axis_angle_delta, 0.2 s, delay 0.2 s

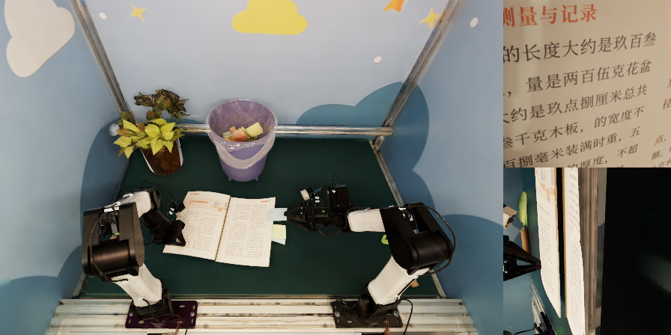R 294 -94 70, 16 91 -38, -2 -38 -92, 43. L 213 280 26, -11 -48 -87, -12 -86 49, 0. Camera -146 73 872, 64 -3 -77, -1 -100 4

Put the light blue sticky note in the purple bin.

right position: 1.5 2.6 -0.8; rotation: -0.28 -0.39 -0.88 2.8; gripper: 3.6
left position: 0.5 -0.6 -0.8; rotation: -0.49 -0.73 0.48 2.1
